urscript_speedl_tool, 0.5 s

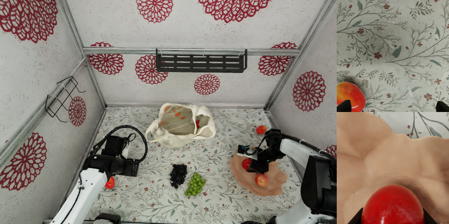R 398 774 383, -28 95 13, 41 0 91, 57. L -197 686 337, 6 91 42, 99 0 -14, 93. Camera 818, -1 71 70, 100 1 0

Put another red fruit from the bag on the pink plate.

speedl(in_tool([0.000, -0.001, 0.001, 0.00, -0.01, 0.00]), a=5) # right
rq_move(208) # right
speedl(in_tool([0.000, 0.000, 0.000, 0.00, 0.00, 0.00]), a=5) # left
rq_move(0) # left
